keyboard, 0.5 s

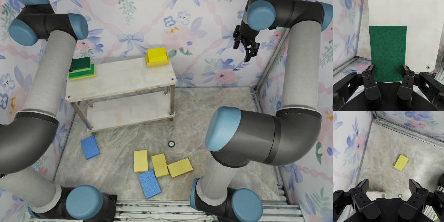R 309 584 699, 0 100 1, 29 0 -96, 85. L -444 617 686, 0 100 -1, 21 -1 -98, 53. Camera 1034, -2 82 57, 100 2 0

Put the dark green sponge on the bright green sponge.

L> f14 w1 i1 e1 x12
